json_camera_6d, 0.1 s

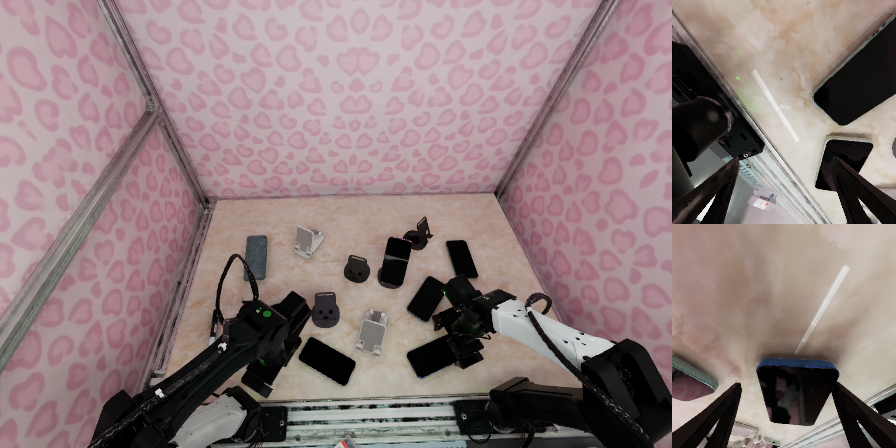R 305 329 835, -11 63 77, 37 74 -56, 89. L -146 349 737, -7 69 72, 45 -63 64, 90. Camera 875, 0 -64 -77
{"right": {"position": [0.305, 0.329, 0.835], "rotation": [0.922, -0.222, 0.318, 0.371, 0.742, -0.559], "gripper": 0.089}, "left": {"position": [-0.146, 0.349, 0.737], "rotation": [-0.889, -0.369, 0.271, 0.453, -0.625, 0.636], "gripper": 0.090}}

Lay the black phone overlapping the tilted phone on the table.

{"right": {"position": [0.283, 0.295, 0.815], "rotation": [0.884, -0.342, 0.319, 0.465, 0.715, -0.522], "gripper": 0.090}, "left": {"position": [-0.146, 0.349, 0.737], "rotation": [-0.889, -0.369, 0.271, 0.453, -0.624, 0.637], "gripper": 0.090}}
